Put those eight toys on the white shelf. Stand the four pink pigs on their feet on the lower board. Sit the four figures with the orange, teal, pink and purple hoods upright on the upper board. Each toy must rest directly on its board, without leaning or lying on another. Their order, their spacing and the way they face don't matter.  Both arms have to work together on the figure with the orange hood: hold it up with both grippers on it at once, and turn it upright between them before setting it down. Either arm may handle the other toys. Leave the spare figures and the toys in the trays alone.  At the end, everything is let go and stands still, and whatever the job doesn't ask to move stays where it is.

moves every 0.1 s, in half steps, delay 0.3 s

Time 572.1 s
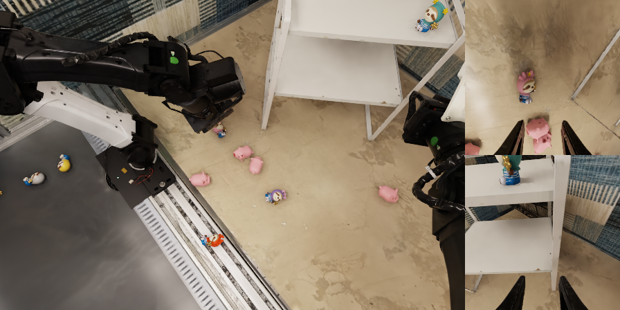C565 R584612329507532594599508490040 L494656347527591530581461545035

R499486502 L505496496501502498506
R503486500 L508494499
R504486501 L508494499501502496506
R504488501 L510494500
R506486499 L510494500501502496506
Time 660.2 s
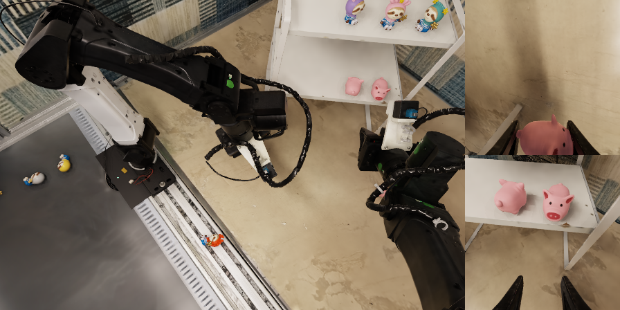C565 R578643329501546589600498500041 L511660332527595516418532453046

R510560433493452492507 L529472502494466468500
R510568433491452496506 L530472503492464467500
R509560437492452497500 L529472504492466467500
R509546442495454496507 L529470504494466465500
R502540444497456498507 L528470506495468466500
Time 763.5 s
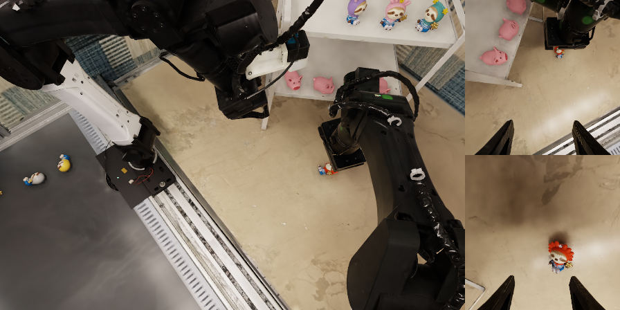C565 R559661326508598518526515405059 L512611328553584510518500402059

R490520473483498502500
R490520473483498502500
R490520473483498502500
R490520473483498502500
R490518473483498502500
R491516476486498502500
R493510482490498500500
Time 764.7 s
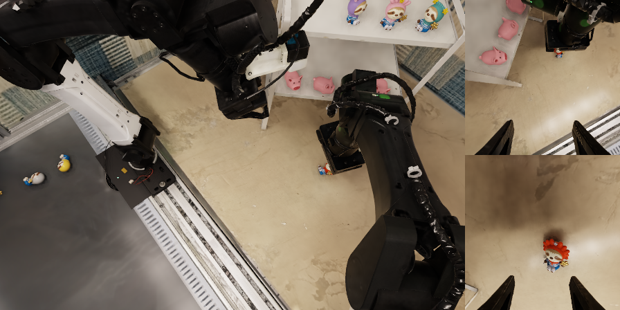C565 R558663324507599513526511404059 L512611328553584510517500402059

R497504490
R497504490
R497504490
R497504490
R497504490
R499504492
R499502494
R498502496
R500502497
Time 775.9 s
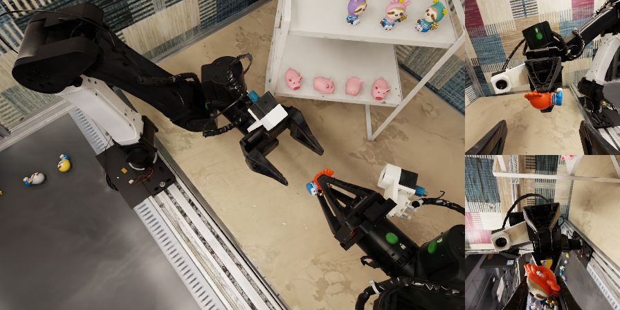C565 R534614291439511578508599492029 L529616298562489423424513437073

L498496499
L498496499
L497496500
L497496500
hold
L498496499
L507496490496502502500
L516496479492502507500
L523494472490502510500
L530496473488500516500
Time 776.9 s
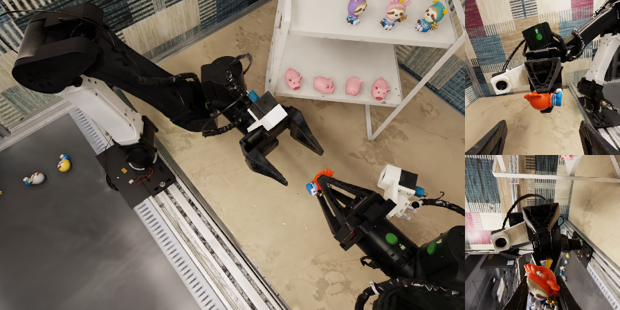C565 R534614291439511579508599492029 L528616297562489422423513437073

L525498486490498513500
L526500489489496514500
L524506491491496516500
L524506488491496516500
L523504490492498514500
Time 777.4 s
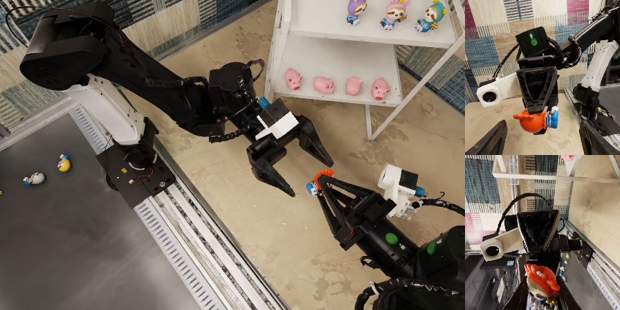C565 R534614291439511579508599492029 L531614292559488420421509440073

L522506491493498512500
L522508491493498512500
L520508493494498511500
L518506493496498509500
L514504498497498508500
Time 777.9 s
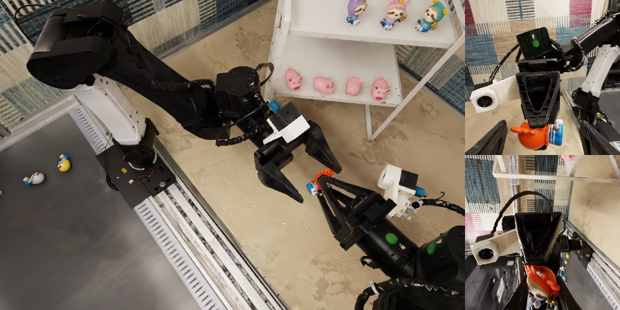C565 R534614291439511579508599492029 L534613289558487420420505441073

L510504500497498508500
L509508502497498508500
L509510502497498508500
L509510502497498508500
L509508502498498506500
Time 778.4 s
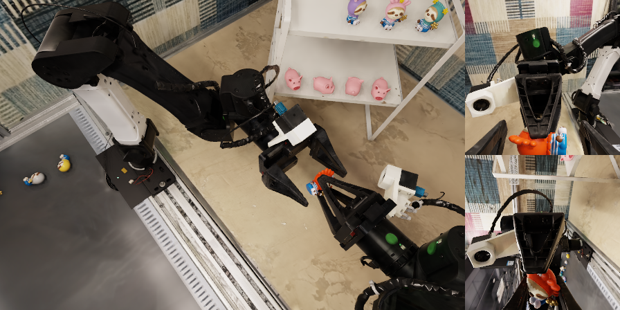C565 R534614291439511579508599492029 L535613287558487420419504441073

L508506503498498506500
L508506503498498506500
L508506503498498506500
L508506503498498506500
L508506503498498506500
L506506502498498506500
L506506502498498506500
L503506502
L503506502
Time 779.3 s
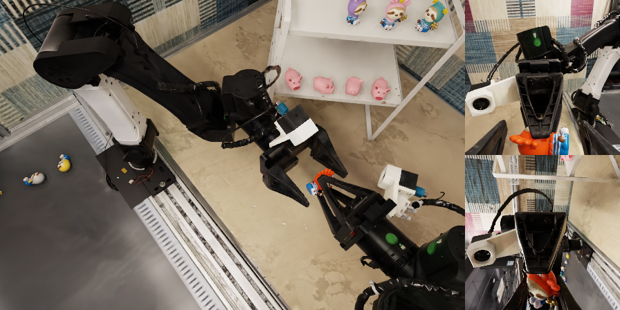C565 R534614291439511579508599492029 L536613287558487420419502441073

L503506502
L503506502
L503506502
L503506502
L503504502
L502504501
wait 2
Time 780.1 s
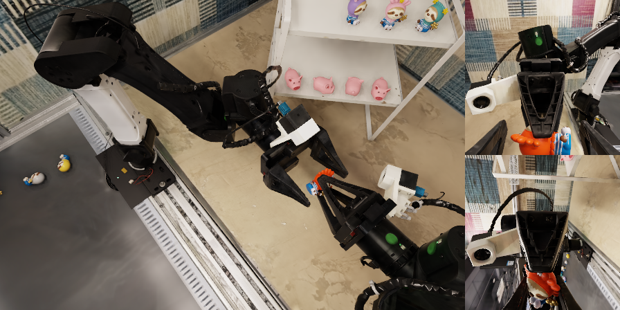C565 R534614291439511579508599492029 L536613288559488420419501441073

hold
L500502500500498500495
L500502500500500500495
L500502500500500500492
L498502499500500500492
L498500499500500500492
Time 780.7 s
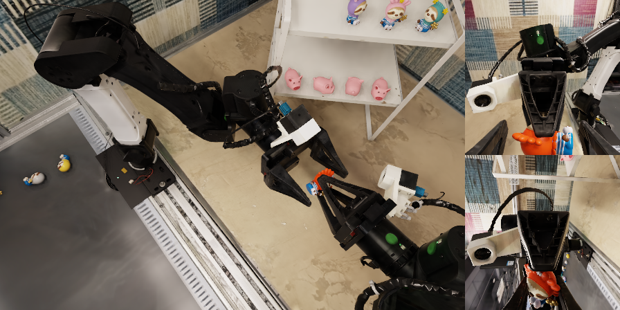C565 R534614291439511579508599492029 L536614288559488421420500440069

L498500499500500500492
L498500499501500498492
L498500499501500498492
L498500499501500498492
L498500499500500500492
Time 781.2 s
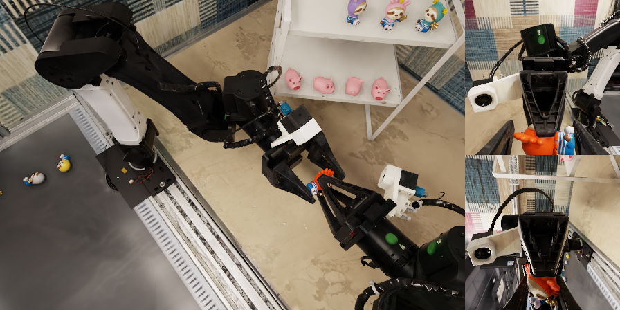C565 R534614291439511579508599492029 L536614288560488421420500440055

L497500498500502500492
L497500498500502500495
L497500498501502498495
R500500500507498490500 L497500498507500490506
R500502500513496482500 L497500498514498481500
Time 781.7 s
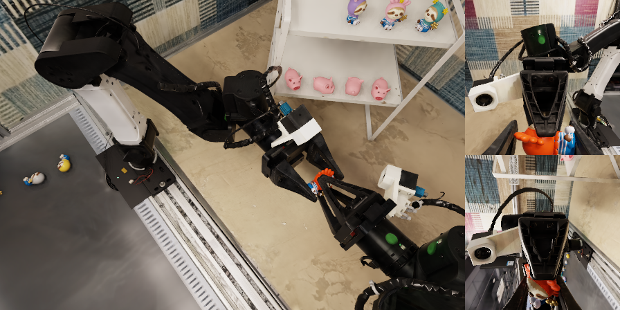C565 R534614291439511579508599492029 L536614288560488421420500440051

R500500500526494465500 L497500498526496465500
R500500500536492455500 L497500498536494452500
R500500500545492443500 L497500498543492442500
R500500500548490439500 L497500498548490436500
R497500500552490434500 L498500499550490433500
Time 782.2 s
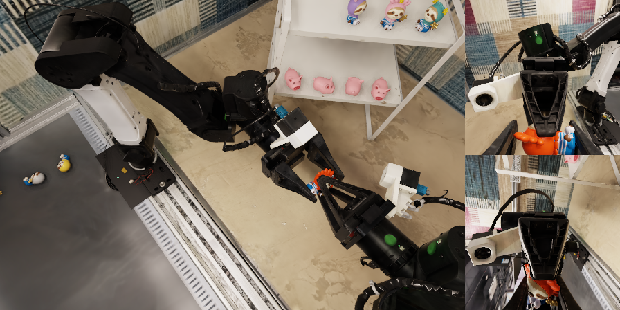C565 R534614291439511579519598501029 L536614288560488421422515439051

R497500500553490432500 L497500498553490429500
R498500499554490431500 L498500499553490429500
R500500500554490431500 L498500499554490428500
R500500500554490431500 L498500499554490428500
R500500500554490431500 L498500499553490429500
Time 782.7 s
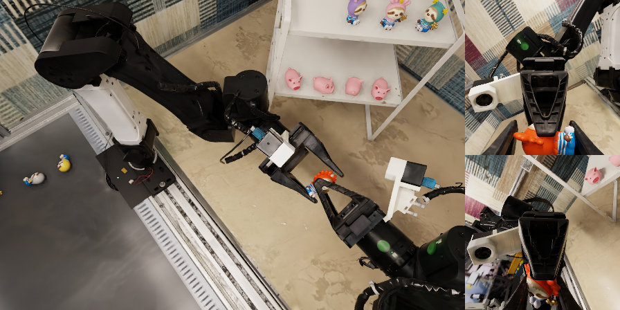C565 R534614291440511579553580529029 L536614288560488421439558446051

R500500500554490431500 L498500499553490429500
R500500500553490432500 L498500499553490429500
R497500500551490435500 L498500499550490433500
R497500500548490439500 L498500499548490436500
R498500499540492450500 L498500499539492447500
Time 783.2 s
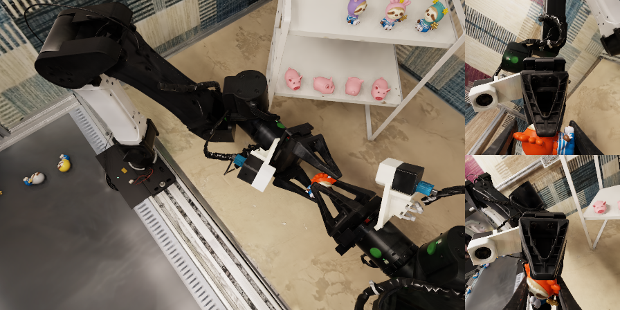C565 R534614291440511579576540552029 L536614288559488420474591467051

R500500500533494460500 L498500499532494457500
R500500500520496473500 L498500499522496471500
R497500500512496484500 L498500499513498482500
R500500500506498492500 L498500499507498490500
L498500499504500495500
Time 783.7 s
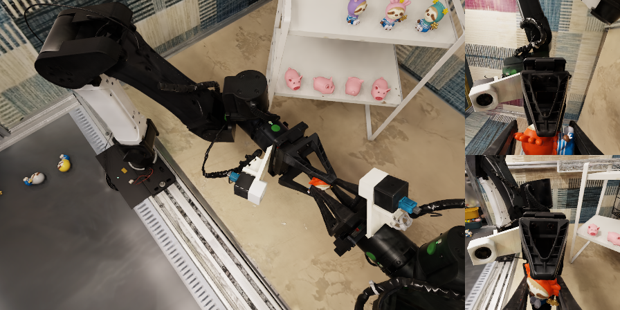C565 R534614291440511579580503560029 L536614288559488420503599488051

hold
hold
hold
L498500499500500500524
L498500499500500500524
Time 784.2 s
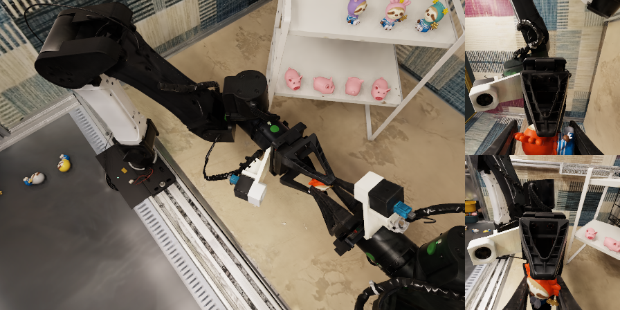C565 R534614291440511579579498561029 L536614288559488420507599491051

L498500499500500500514
hold
hold
hold
L492502507
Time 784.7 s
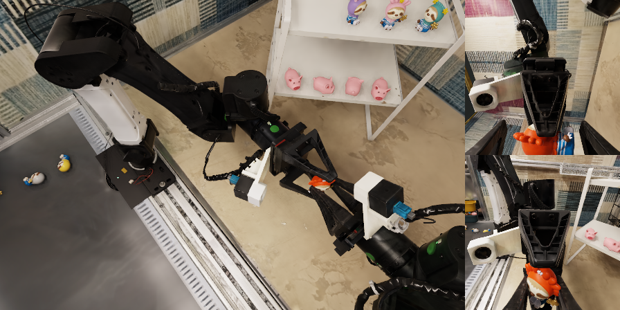C565 R533614291440511579579498561029 L536614288559488420507599491073

L488502513500496500500
L478504529500492500500
L466508539501488498500
L458510556501484498500
L455512564501482498500
R502490514497504500500 L456514562500486500500
R504480528498508499500 L457516558500490500500
R512462551500516497500 L463516542
R515450566500522497500 L467514530
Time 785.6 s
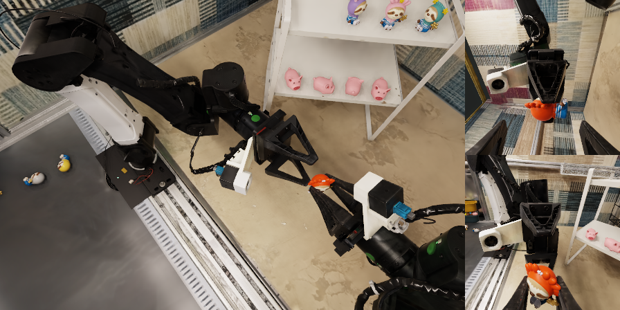C565 R533614291439511579579498561029 L529614298567487427511599492073

R517458560497524498500 L474508515
R519456564496528499500 L478504506
R520456567496532499500 L482504501
R521448576497534500500 L486504499
R521460558497530500500 L487506500
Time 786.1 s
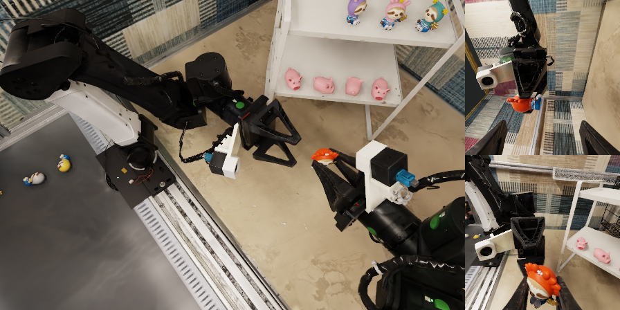C565 R534606301445513583583496556029 L526616305569488429511599493073

R521458558499530502500 L489506502
R519452562499532502500 L489506502
R515438571502534501500 L489506502
R515450554502530501500 L489506502
R516448552503532502500 L489506502
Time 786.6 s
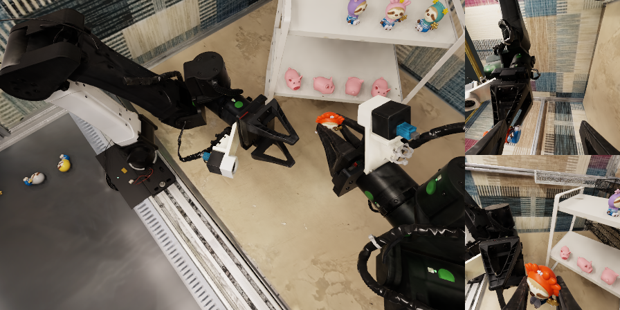C565 R535598313457514589589496544029 L525615304569487428511599493073

R515446554503536502500 L489506502
R511432566505538504500 L492506501
R511444548505532504500 L494502501
R516444549506534505500
R515444556506536505500
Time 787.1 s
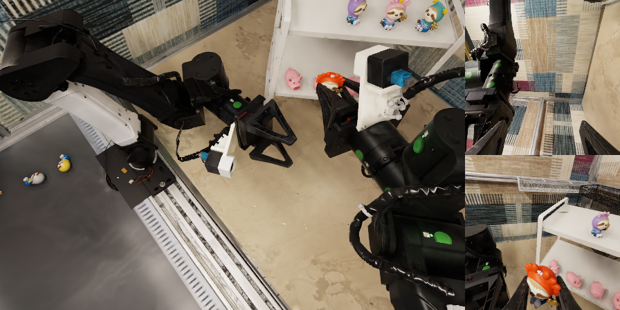C565 R534588324469514594594495532029 L524616304568487428510599492073

R509438562508536506500
R510444570510534507500
R517456568510532507500
R519466562508528506500
R521478553506522505500
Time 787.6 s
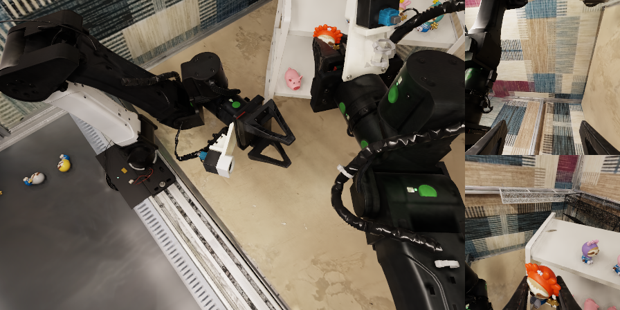C565 R532579335482512598598495518029 L524616304568487428510599492073

R519480542506518505500
R516478535509514504500
R513478530509510504500
R510478523510508503500
R510474520510508503500
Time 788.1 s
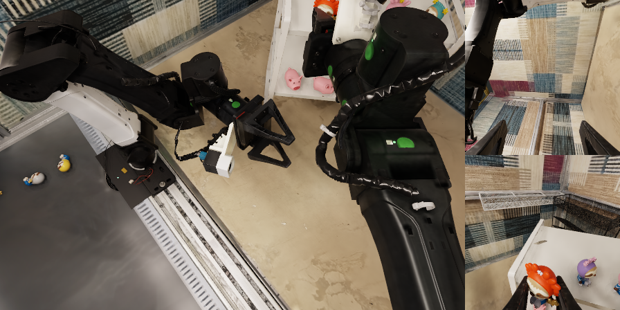C565 R534579346492512599600496509029 L523616304568487428510599492073

R511472518512508504500
R511470518513508502500
R511472518513508502500
R512470517513508502500
R513466512513508502500
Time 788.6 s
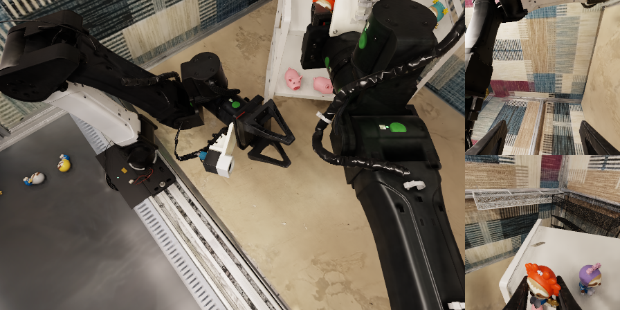C565 R534581350492513599600496509029 L523616304568487428510599492073

R512462507515508504500
R512460504515508504500
R512462504515508504500
R512462504513508502500
R512462504513508502500
